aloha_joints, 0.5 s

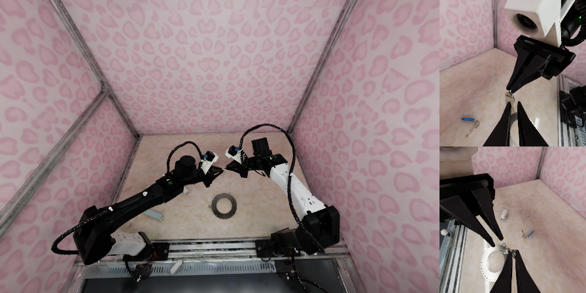R joints 16 81 70 -40 -48 -39, 300 -88 242, 19 83 -52, 96 -26 -7, 5. L joints -44 81 57 2 20 -3, 279 -46 247, 39 -85 -35, -86 -47 18, 11. Camera -101 -45 888, 63 0 -77, -2 -100 -1
[-0.769, 1.407, 0.998, 0.038, 0.349, -0.059, 0.12, 0.283, 1.414, 1.221, -0.702, -0.843, -0.673, 0.06]

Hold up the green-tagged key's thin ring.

[-0.776, 1.420, 0.993, 0.053, 0.320, -0.065, 0.12, 0.283, 1.414, 1.222, -0.702, -0.843, -0.674, 0.00]
